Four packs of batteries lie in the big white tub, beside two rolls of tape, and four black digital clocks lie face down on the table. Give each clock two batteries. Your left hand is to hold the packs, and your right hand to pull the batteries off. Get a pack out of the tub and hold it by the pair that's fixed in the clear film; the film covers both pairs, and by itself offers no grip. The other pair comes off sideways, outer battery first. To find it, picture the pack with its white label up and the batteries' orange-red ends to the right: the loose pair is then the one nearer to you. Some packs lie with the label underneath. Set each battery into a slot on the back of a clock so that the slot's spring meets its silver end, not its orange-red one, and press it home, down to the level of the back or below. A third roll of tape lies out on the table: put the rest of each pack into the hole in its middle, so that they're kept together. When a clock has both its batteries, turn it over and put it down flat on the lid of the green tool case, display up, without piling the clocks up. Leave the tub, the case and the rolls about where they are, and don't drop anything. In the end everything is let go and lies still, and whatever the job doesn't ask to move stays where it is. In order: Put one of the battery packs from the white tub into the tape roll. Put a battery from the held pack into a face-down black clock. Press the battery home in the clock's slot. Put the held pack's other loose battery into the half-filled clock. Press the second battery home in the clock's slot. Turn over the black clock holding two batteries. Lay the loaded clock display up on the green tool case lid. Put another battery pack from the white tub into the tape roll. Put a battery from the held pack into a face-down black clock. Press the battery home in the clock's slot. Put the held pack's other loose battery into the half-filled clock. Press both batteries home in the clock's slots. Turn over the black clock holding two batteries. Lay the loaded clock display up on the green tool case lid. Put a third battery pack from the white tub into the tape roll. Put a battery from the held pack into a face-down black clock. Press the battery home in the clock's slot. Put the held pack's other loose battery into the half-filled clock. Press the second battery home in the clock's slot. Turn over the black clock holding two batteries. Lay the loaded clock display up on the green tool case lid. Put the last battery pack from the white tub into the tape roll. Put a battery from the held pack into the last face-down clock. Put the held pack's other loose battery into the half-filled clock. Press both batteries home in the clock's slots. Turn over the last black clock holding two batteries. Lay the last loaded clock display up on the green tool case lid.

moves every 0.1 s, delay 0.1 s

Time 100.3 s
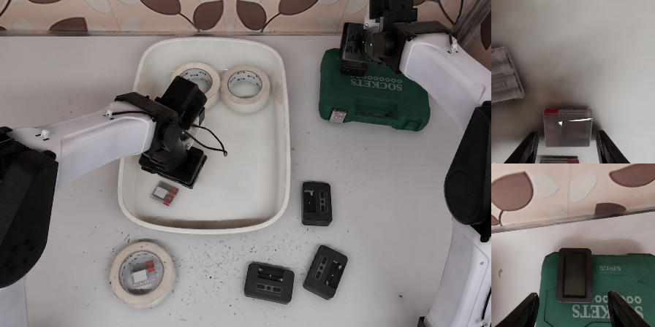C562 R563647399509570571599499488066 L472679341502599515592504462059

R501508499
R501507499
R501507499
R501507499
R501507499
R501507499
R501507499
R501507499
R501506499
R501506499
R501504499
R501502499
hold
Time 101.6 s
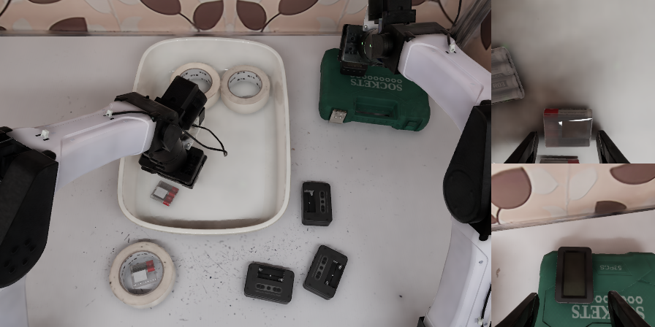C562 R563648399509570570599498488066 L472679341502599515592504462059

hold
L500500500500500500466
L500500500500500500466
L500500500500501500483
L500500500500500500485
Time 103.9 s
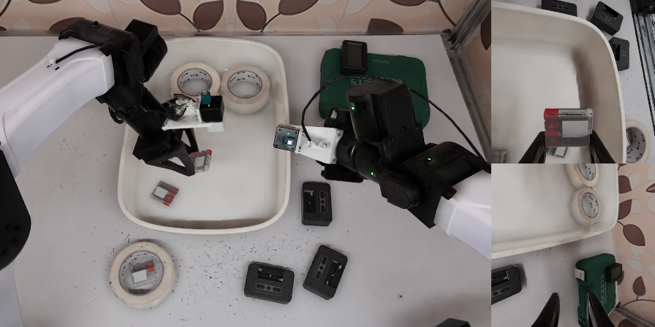C562 R531637335469569566506433574025 L485648330556580478486484402041

R435472446517442479500 L526477472507526466490
R434467451518446485500 L520480479503517477490
R436474464516457493500 L514484485499509486490
R438482475514466497500 L510487489497505490490
R452498488508478500500 L507487492497502492490
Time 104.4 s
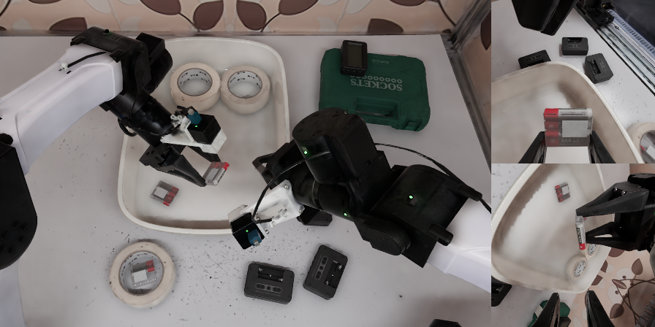C562 R509630316448568551449427546024 L492644324569565468456503410041

R464507497504487501500 L506487493497501493490
R478503501502493503500 L506487493496500494490
R484498500501495503500 L505487494496500495490
R488494497501496504500 L504489494496500496490
R490491496501496504500 L503491496498500497490
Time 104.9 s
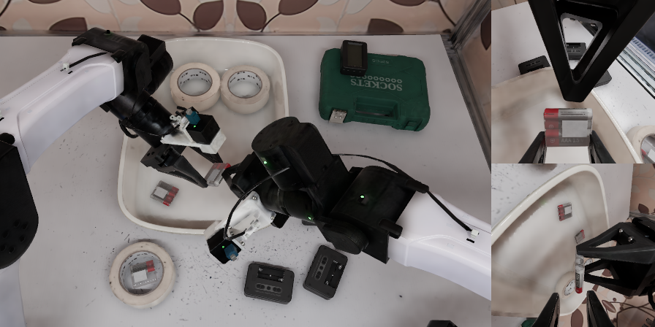C562 R498636314444570544439429534024 L493643323571562467455504411041

R491489496502496505500 L503493498
R492490496501496504500 L502496500
R492490496501496504500 L501497501
R492491495501496504500 L500498501
R493491496501497504500
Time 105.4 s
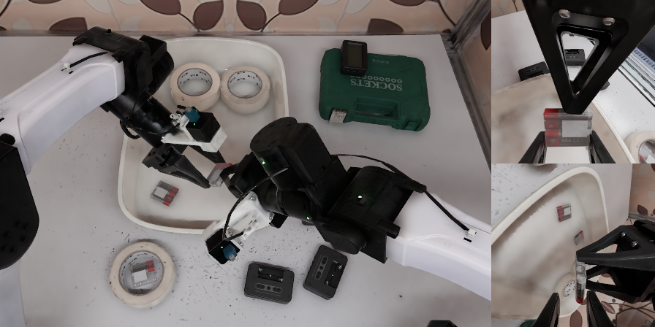C562 R498636314443569544439428534024 L494641322572559465455503411041

R495492497501498503500
R497493499
R499494499
R500494500
R500495500
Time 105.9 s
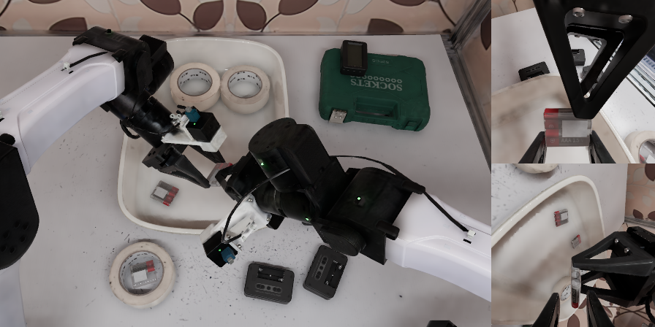C562 R496635313440568542439427532024 L494641322572559465455503411041

R500496501
R500498500
hold
hold
hold
hold
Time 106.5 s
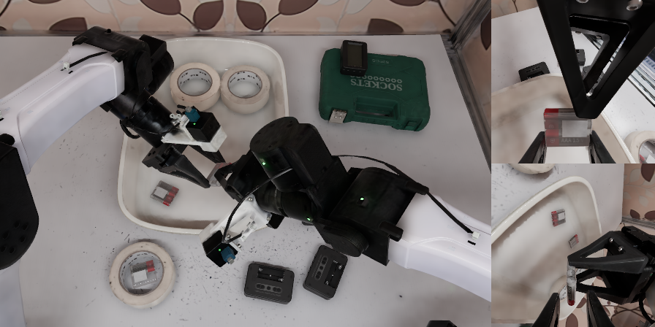C562 R496634313440567543440426532024 L494640322572559465455503411041

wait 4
R499501502
R498501503501500501500
R496504504
R495506505
R495511505
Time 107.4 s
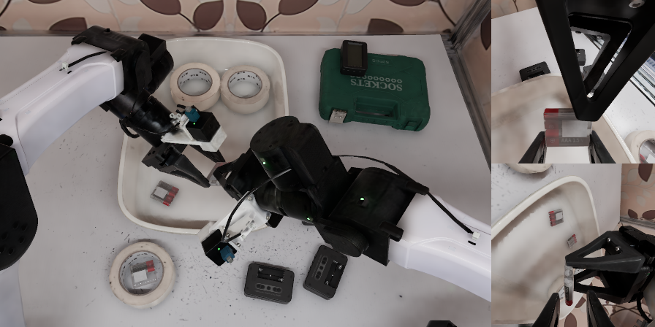C562 R495633313439566544441425531024 L494640322572560466455504411041

R496515504
R497519503497500497500
R499520501497500496500
R500519500497500496500
R501516500497500497500
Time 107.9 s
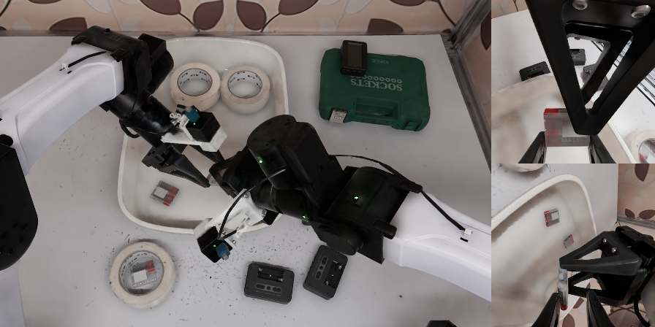C562 R494633315438565544442424530024 L494640322572560466455504411041

R501515500498500497500
R501515500498500497500
R501514500498500497500
R501512500
R501507499
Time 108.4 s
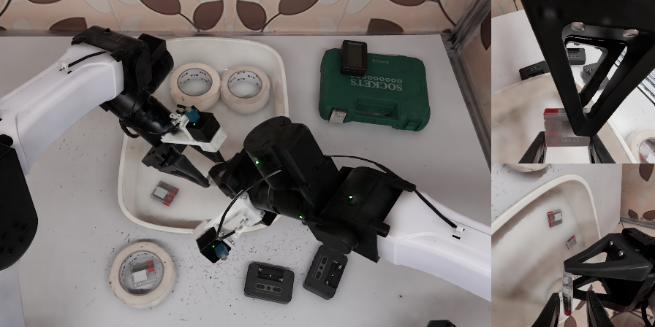C562 R494636315439566543441425531024 L494640322572560466455504411041

R501502500
hold
hold
R501499500500500500476
R501499500500500500476
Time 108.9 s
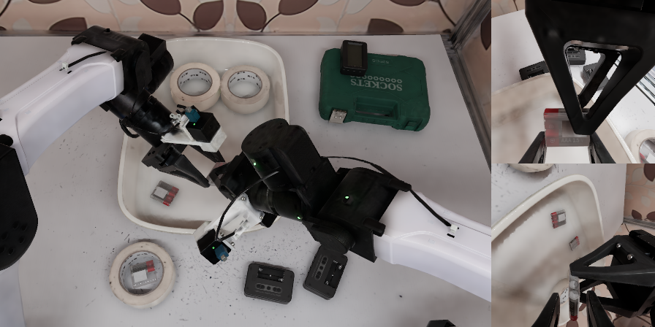C562 R494637315440567543440426531017 L494640322572560466455504411041

R501500500500500500492
R501500500500500500493
R501500500500500500493
R501500500500500500493
R504499498499500499493 L498501501
R507499496 L496502503
R515494492498501498493 L493506504
R522489488497502497493 L491509505500501499490
R533481481495503496493 L485516508
R541475477493505496493 L478526513502501503490
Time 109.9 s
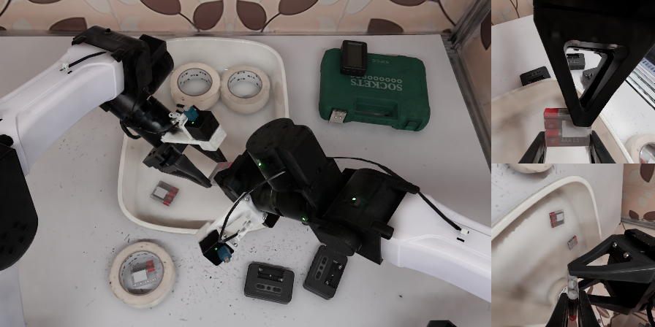C562 R495634313438566543441425530008 L495638321575556464454505411041

R544486469481518501493 L472536519503500506490
R545500461469531506493 L463546525504498510490
R531522462461543508493 L474539517501499507490
R521544464454551507493 L486529508500501505490
R516556468454556504493 L494521503500503504490
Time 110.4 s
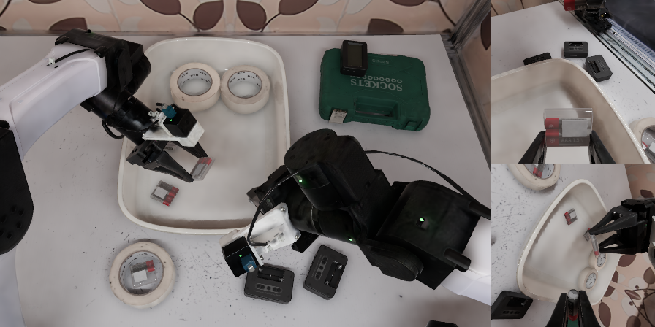C562 R506629304443571541454431556008 L487644326575557468457505410041

R515557473456560503493 L495518502500502503490
R511553478464558501493 L495517502499502503490
R508550482471555500493 L496516502499501503490
R505547487481541499493 L496515501499501503490
R504544491488528499493 L496515501499501503490
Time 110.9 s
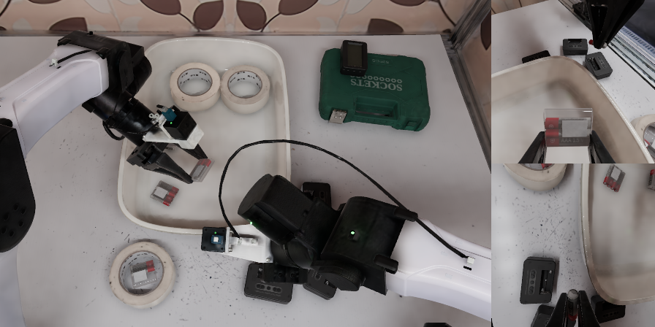C562 R509650294466590528505472596008 L486646326575558467456506410041

R504535495494516499493 L496513501499501503490
R502526498498509500493 L497509501
R501515500500505500493 L498504501
R501510500
R500505501
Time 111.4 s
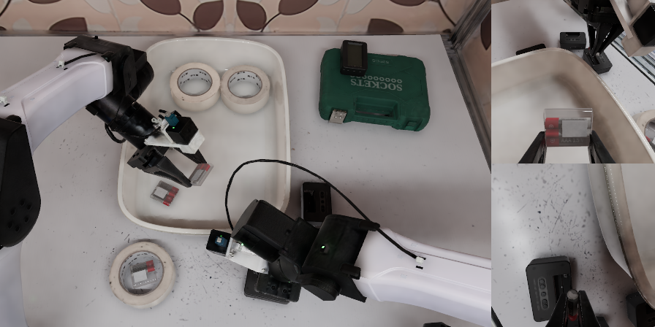C562 R512665291476594524525482595008 L486650326572560466455503411041

R500503501
hold
hold
hold
hold
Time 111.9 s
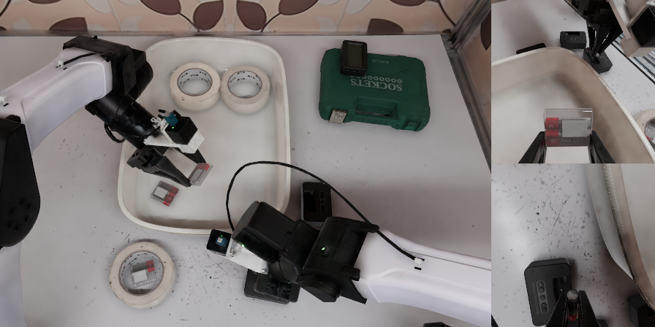C562 R511666291475594525526482595008 L485650327572560466455504411041

hold
hold
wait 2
R499503498499500499493
R499505497498500500493
R499509497
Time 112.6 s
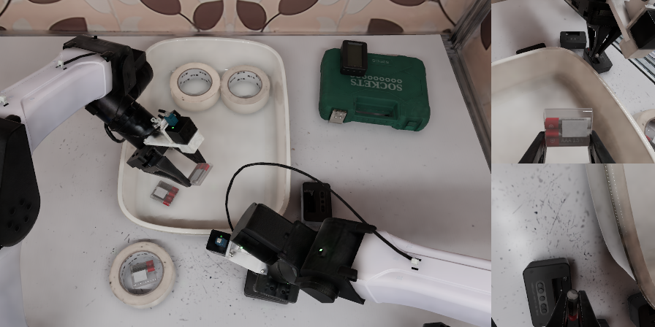C562 R512667291476594525527482595008 L485650327572560466455504411041

R500511497
R499511498
R498510498
R497507499
R497506499499500501493
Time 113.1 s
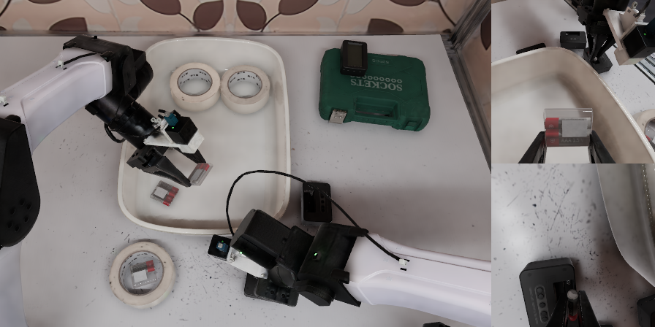C562 R513670290478594524527482595008 L485650327572560466455504411041

R500504499
R502503499499500499493
R503501499
R505501499499500498493
R506501498
R507501498499500497493
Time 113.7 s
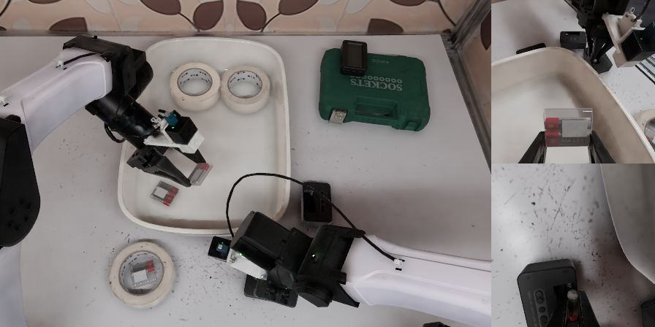C562 R513672290478595524527482595008 L485650327572560466455504411041

R506501499
R505501499
R504501499
R504501499
R504501499
R503501500
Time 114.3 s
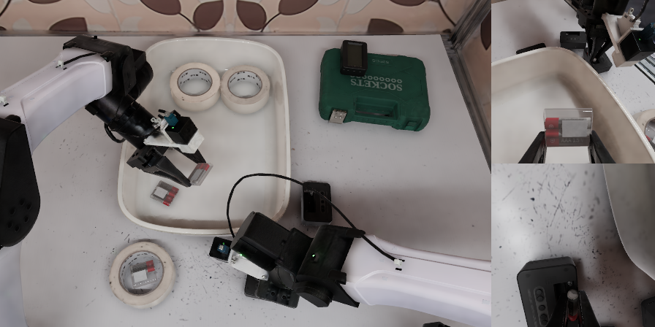C562 R513672290479595524527482595008 L485650327572560466455504411041

R503500500
hold
hold
hold
hold
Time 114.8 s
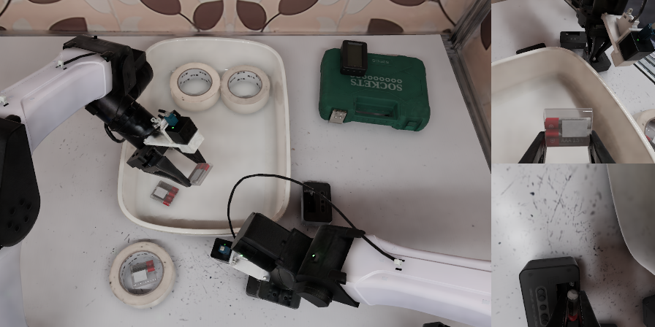C562 R514673290481595523527483595008 L485650327572560466455504411041

hold
R499500500500500500514
R499500500500500500507
hold
hold
hold
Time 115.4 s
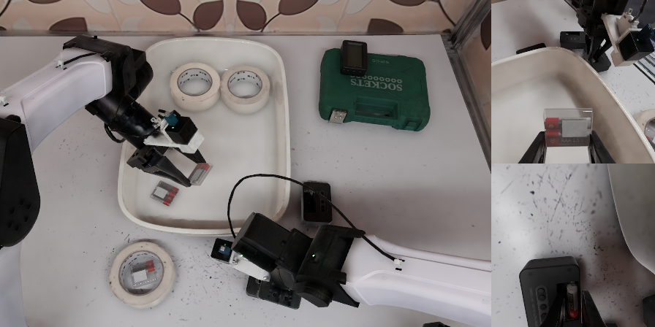C562 R514673289481595523527483595015 L485650327573560466455504411041

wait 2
R501497500
R503493499499500499500
R500490499500500500500
R496486501
R494486502502500503500
R495488503502500503500
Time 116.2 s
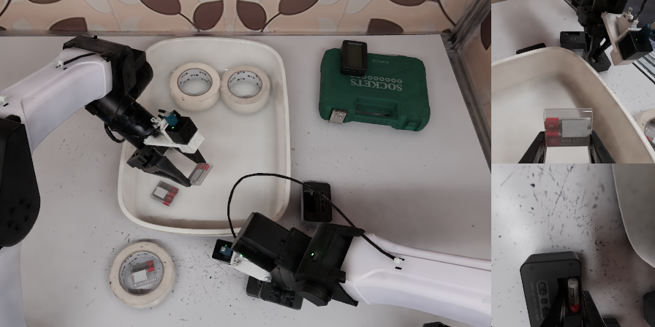C562 R515672289483596522526483595015 L485650327573560466455504411041

R497491502502500503500
R497491501501500503500
R496491502502500503500
R496491502502500503500
R496493502
R497495501
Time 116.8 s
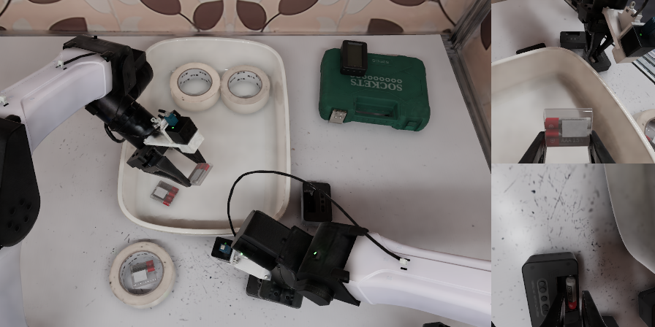C562 R515670289482596523527482595015 L485650327573560466455504411041

R498497501
R498499500
hold
hold
hold
R500500500500500500491
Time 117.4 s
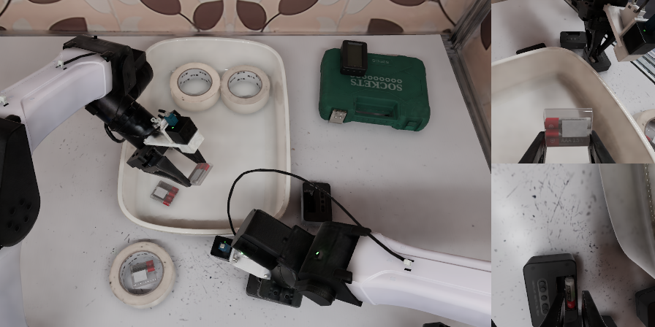C562 R514669290481595524527482595015 L485650327573560466455504411041

R500500500500500500491
hold
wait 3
R498504500
R496508499
R498511498499500499500
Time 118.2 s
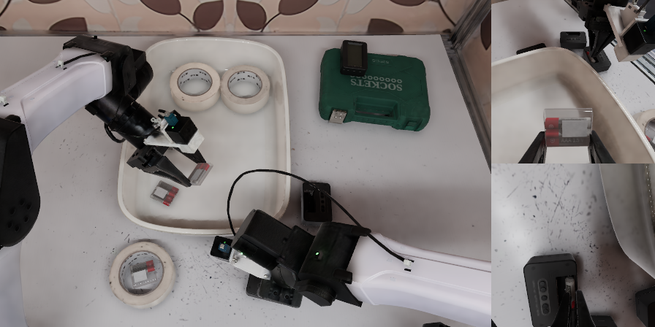C562 R514669290481595524526482595002 L485650327573560466455504411041

R501515497498500498500
R509521494496501494500
R516525491494501491500
R526531485490501485500
R535535480487501480500
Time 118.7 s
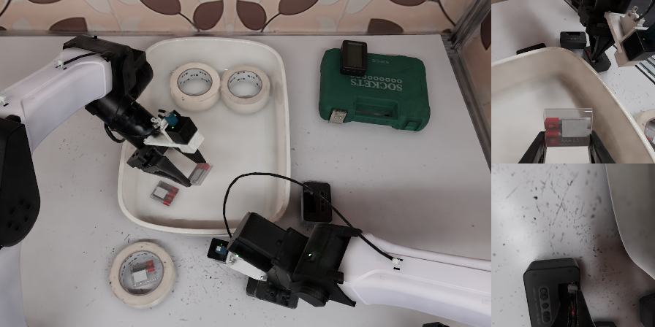C562 R514672289482596523526482595002 L485650327573560466455504411041

R546539471483501475500
R560546462478501468500
R560545463479501470500
R559541464481501473500
R557539464482501475500
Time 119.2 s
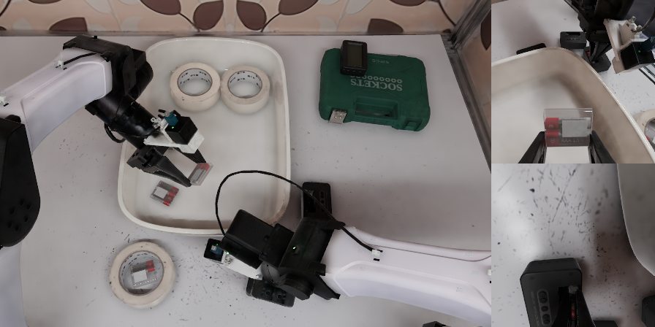C562 R514673289488597520525483595002 L485650327573560466455504411041

R556539464482500475500
R557539464482500475500
R557539464482501476500
R556539464482500476500
R556539464482500476500
R560543461481500474500
R563547459479500472500
R566550456478500470500
R570554454476500468500
R500500500500500500500
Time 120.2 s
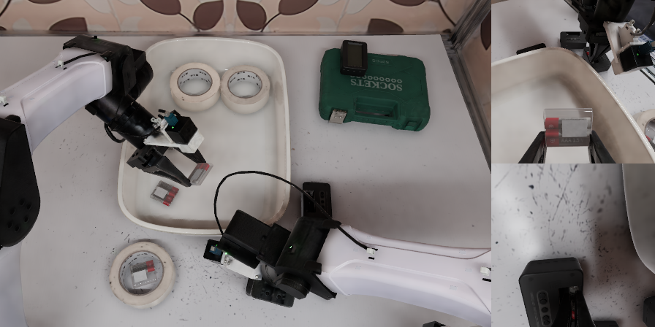C562 R514674289490598519524484596002 L485650327573560466455504411041

R500500500500500500500
R502502498
R503503497
R503503497
R503499499501501505500
R502495501504502511500
R505495499503502509500
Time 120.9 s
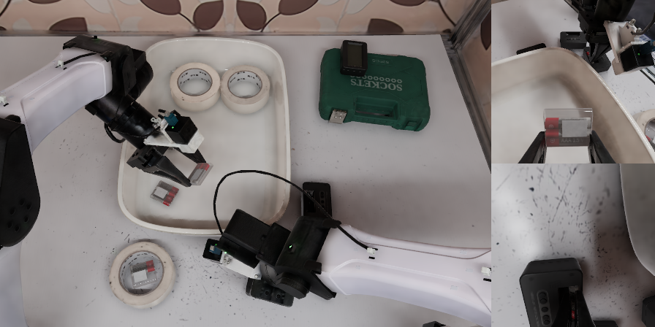C562 R514673289488597520525483595002 L485650327573560466455504411041

R506497497500501504500
R507492497498504500505
R510487496496507498505
R505468502497524506507
R498453509498539515506
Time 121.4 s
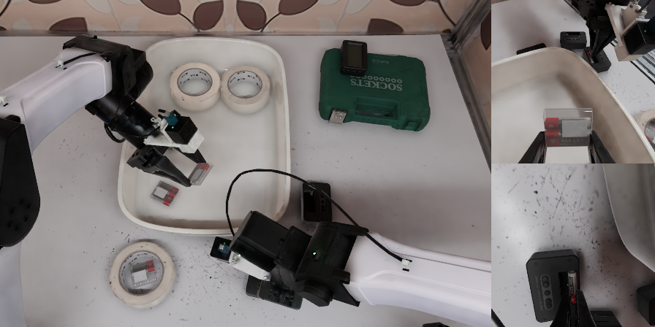C562 R515668289483596523529483594004 L485650327573560466455504411041

R495444515497554525509
R495442518495564530507
R496445520492568535509
R494447520490569538506
R493449524487568541508 L503498498
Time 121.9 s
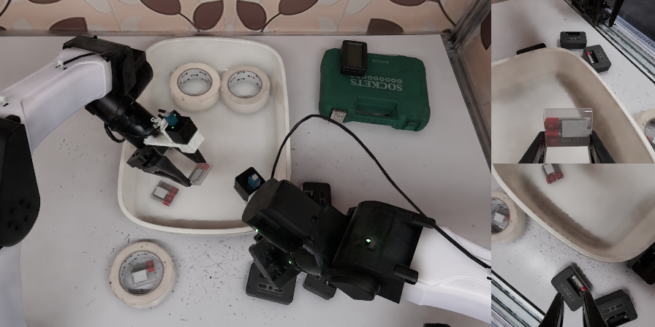C562 R510643295467588536582507557018 L485650327573560466455504411041

R490448528486567544505 L507495496499500500490
R481455541487562548500 L512488493498500501490
R471461552489558551500 L517483490
R468488550492545541500 L520480487
R466511544493533531500 L520479486
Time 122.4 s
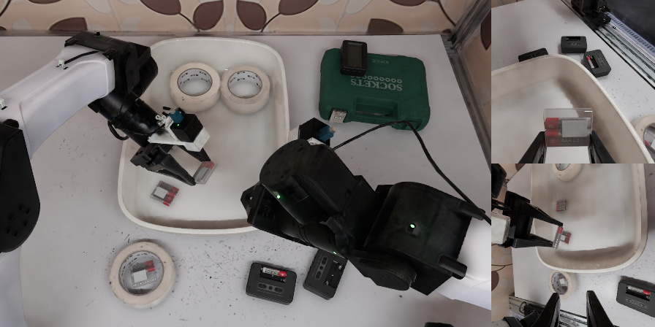C562 R505626307457574551580557485024 L489646325572560466455504411041

R472525531496519517500 L515484490499500500490
R481533522497510507500 L511489494
R489525515499506502500 L506496497
R494518512500504500500 L503500498
R499513509500503500500 L502501498
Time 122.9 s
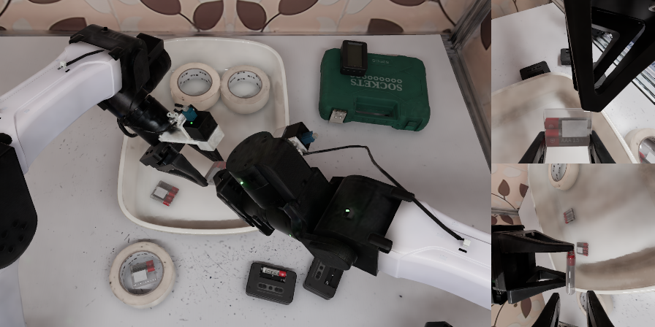C562 R496633315455571555565568466024 L493640323572560466454504411041

R501512507 L502501498
R502511506 L502501498
R502512506 L502501498
R502512506 L502501499
R502512506 L502501499
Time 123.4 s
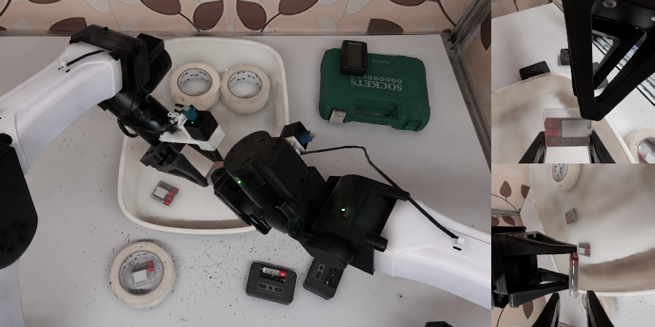C562 R496633315455570555564569466024 L493640322572560465455503411041

R502511505
R502507503
R501502502
hold
hold
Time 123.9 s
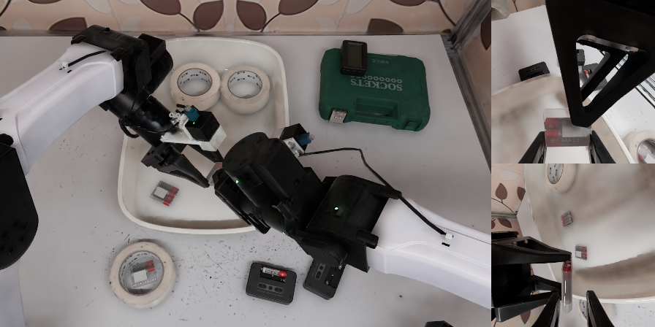C562 R496636316456571556565568465024 L494640322572560465455503411041

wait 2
R499501500
R497501501
R495502501
R492502501
R490500501501499501500
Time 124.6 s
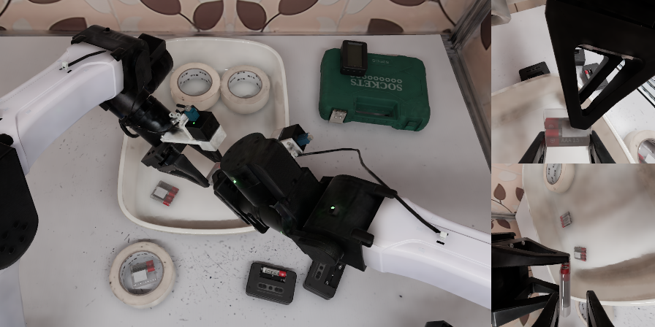C562 R496637317457571556565567464024 L494640322572560465455503411041

R491499501
R491499500
R493497499
R494496499
R494496498
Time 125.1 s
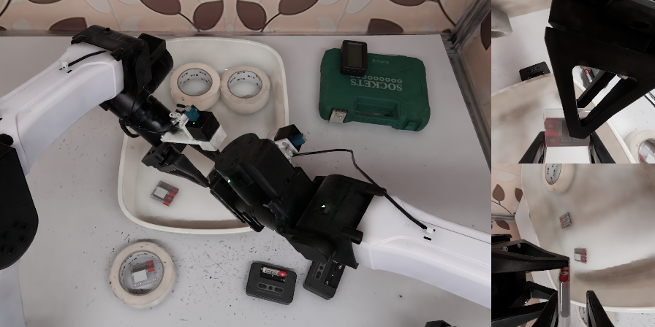C562 R495638318458571556565567464024 L494640322572560465455504411041

R495496498
R495496498
R495496498
R496496499
R497496500
R498496501
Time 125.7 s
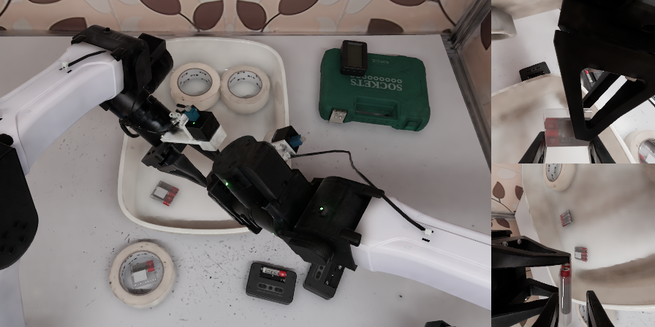C562 R494638317457571556565567465024 L494640322572560465455504411041

R499496501
R499497500
hold
hold
hold
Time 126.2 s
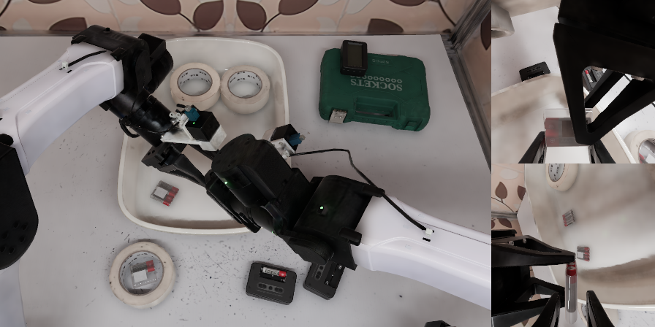C562 R493637317456570556565568465024 L494640322572560465455504411041

hold
hold
R501500500500500499476
R501500500500500499476
R501500500500500499492
R501501500500500499493
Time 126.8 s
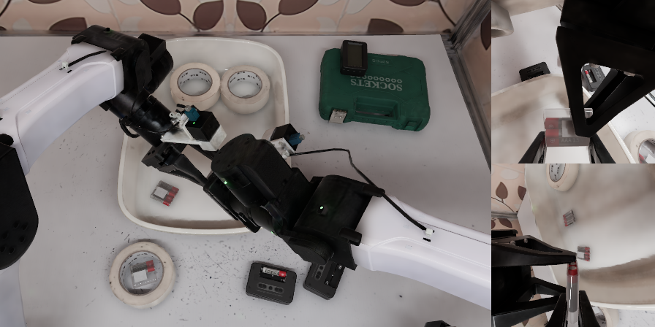C562 R493637317456570556565568465008 L494640322572560465455503411041

R501501500500500499493
R501501500500500499493
R503500498 L497502503501499500490
R506500497499500498493 L495504506501498500490
R513495495498500498493 L492509509502497499490
R519491493498501497493 L489513512503496499490
R527482487498501497493 L479522516503493502490
R533473483 L469531522504491506490
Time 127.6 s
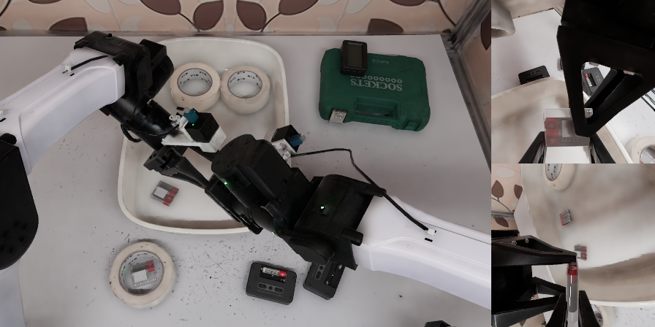C562 R494638317457572555566566465008 L495641321575556464455503411041

R537464482 L450526510506489519490
R541457482 L432525499507487534490
R533460488503502501493 L427515479508487544490
R521475494502501501493 L440497459511491546490
R514496497 L447499454516492546490
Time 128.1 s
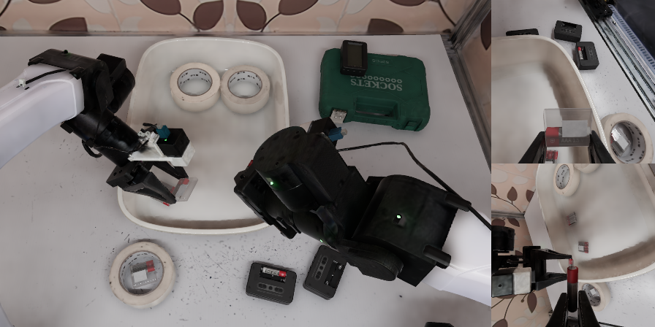C562 R504623311455569556564569466008 L478646316565571473469492405041

R509502498 L446508457518489547490
R506500499 L453530469522489542490
R505498500 L462544482527490536490
R504497500 L474553492525494527490
R504497500 L484553500522497519490
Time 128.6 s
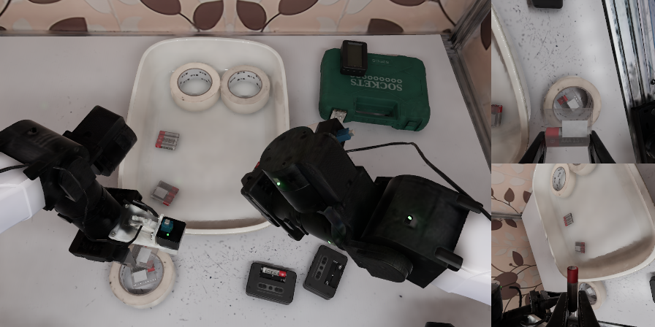C562 R505623310457571556565567465008 L465651294527596488474495403041

R503497500 L491540507515497511490
R502497500 L493528509510498506490
L497512514509497503490
L499505514507498502490
L499502513506498502490
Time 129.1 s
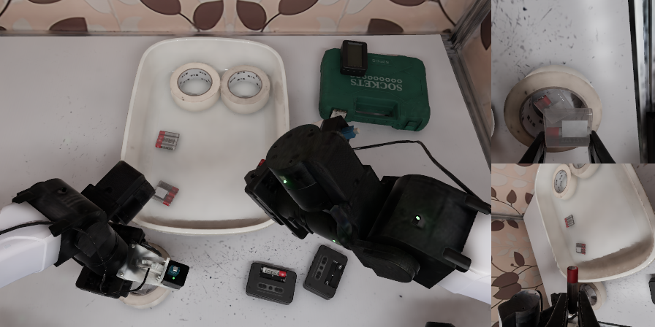C562 R506622311457570557565568465008 L460668288510599497474500403041

R500502499 L499502511505498502490
L498502510505498502490
L498501510505498502490
R499502499 L498501508504499501490
L498501505
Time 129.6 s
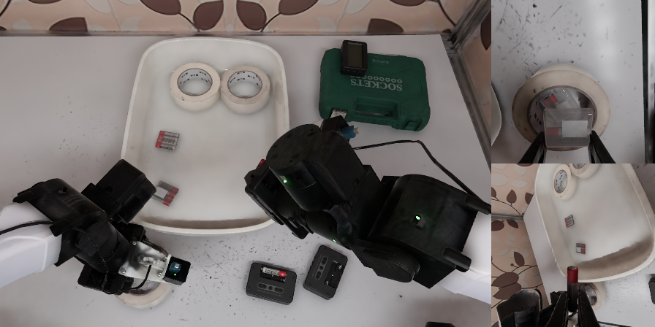C562 R506622311457570556565568466008 L460668290510600501475503403041

L499501502
hold
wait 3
L501501501
L502502503501500499490
L502505504
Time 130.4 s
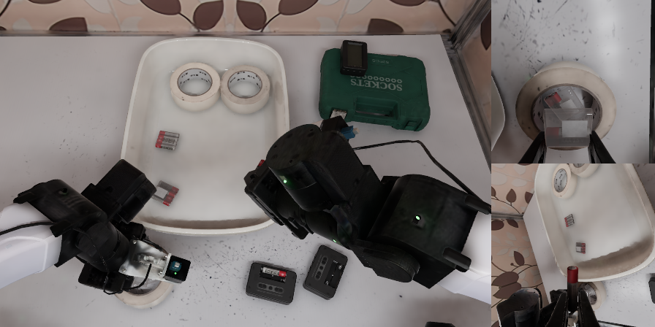C562 R506622310456570556565568466008 L460668291509600503475505403041

L501508503
L500508503500499500490
L499507501
L499505501499499501490
L499504500
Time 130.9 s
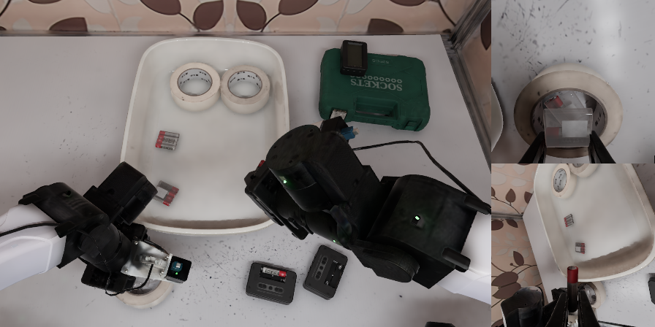C562 R506622310457571556565567465008 L460671291509600503475505403041

L499502501
hold
hold
hold
R503506494501495495493 L500500501500500500514
R505512488502488489493 L500500501500500500505
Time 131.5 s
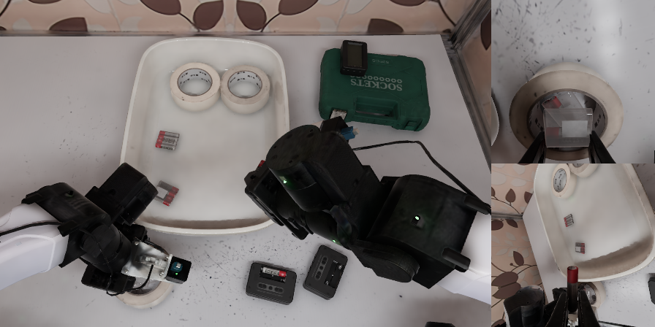C562 R506622310457571556566567466008 L460671291508600502476504403042

R513524478503474475493 L500498500
R520532470504461464493 L499497499
R524538465503448455493 L498492497498500501500
R526541462502439450493 L496487495
R524540463499433451493 L496476494497500502500
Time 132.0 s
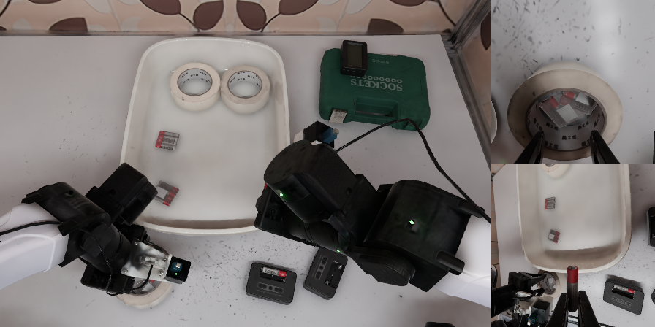C562 R511631304464581546591542497008 L459671291508600501476503403046

R522538465496430453493 L496466493497500502500
R519534468493427458493 L498458496499500501500
R516531470490426463493 L498454496
R513535473487428469493 L499462498501501499500
R510538475484432474493 L501470499501501499500
